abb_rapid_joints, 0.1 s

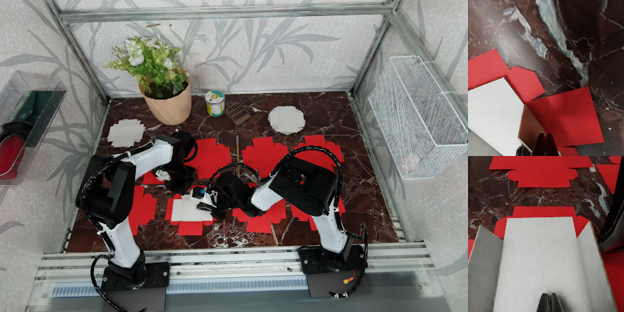R joints 54 117 45 37 -23 -15, 212 108 16, 12 84 -54, 99 -14 0, 1. L joints -25 106 68 -56 8 -87, 265 152 39, -14 -9 -99, 88 -47 -8, 0. Camera -154 3 903, 54 -3 -84, -8 -100 -2
T_ROB_R: MoveAbsJ [53.8,117.2,45.5,36.5,-23.0,-15.2], vmax, fine, tool0;
T_ROB_R: g_MoveTo 1.5;
T_ROB_L: MoveAbsJ [-25.0,106.3,68.1,-55.5,7.9,-87.3], vmax, fine, tool0;
T_ROB_L: g_MoveTo 0.0;

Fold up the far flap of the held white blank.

T_ROB_R: MoveAbsJ [53.8,118.6,45.2,33.1,-22.4,-15.1], vmax, fine, tool0;
T_ROB_R: g_MoveTo 0.8;
T_ROB_L: MoveAbsJ [-24.9,105.5,68.1,-56.0,8.5,-87.1], vmax, fine, tool0;
